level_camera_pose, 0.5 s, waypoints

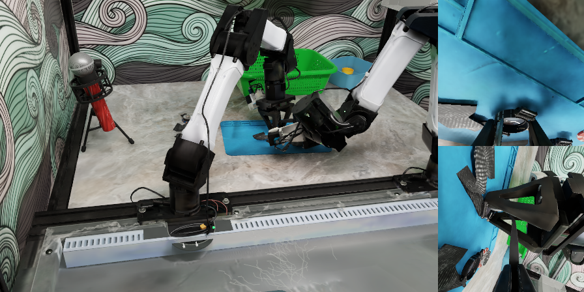R 225 488 963, -21 29 93, -27 -93 23, 8. L 179 535 1016, 12 98 -17, 78 1 63, 36. Camera 557, 1 51 86, 100 -2 0
R556622491479529593473407523008 L545634504512598483578501563036

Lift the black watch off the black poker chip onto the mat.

R574619478484536592463411528000 L545623504512598483578502563031
